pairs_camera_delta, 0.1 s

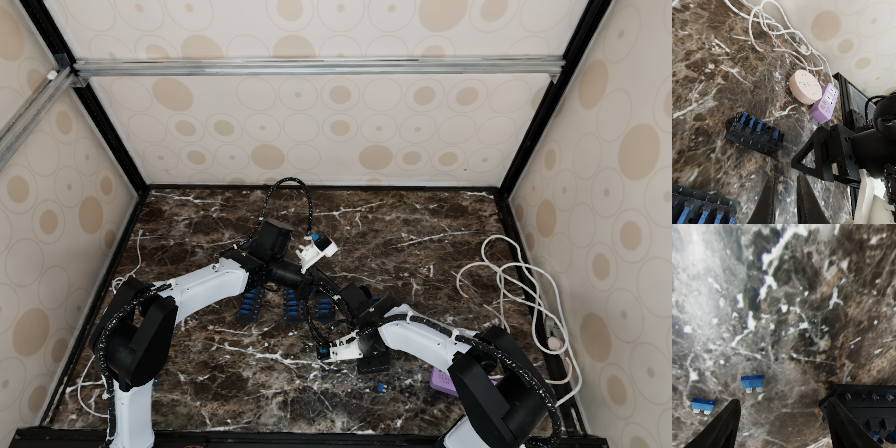R 70 296 898, -3 52 85, -15 -85 51, 64. L -3 150 888, 89 35 27, 17 30 -94, 15. Camera 929, -1 -62 -79

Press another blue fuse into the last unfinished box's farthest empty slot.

R: position x=+7 y=+19 z=-1 rotation rx=-4.4 ry=+0.5 rz=-1.0 grip=+1 | L: position x=-3 y=+2 z=-2 rotation rx=-0.5 ry=+0.4 rz=+0.2 grip=+1
